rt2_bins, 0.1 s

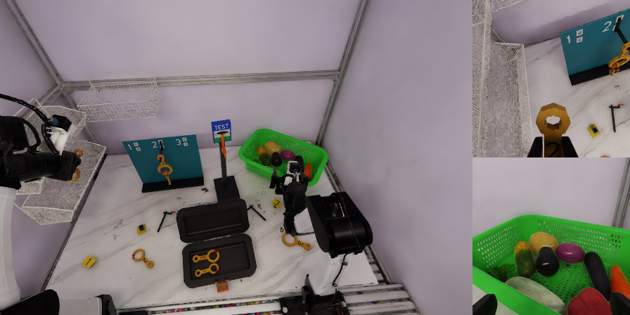R 432 -304 141, 99 -12 -9, -12 -99 -2, 92. L 323 350 385, 74 1 -68, -18 -96 -22, 12. Camera -126 -65 822, 69 -5 -72, -8 -100 -1

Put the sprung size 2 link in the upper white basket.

0 128 128 128 128 128 128 0 133 141 136 125 122 141 255
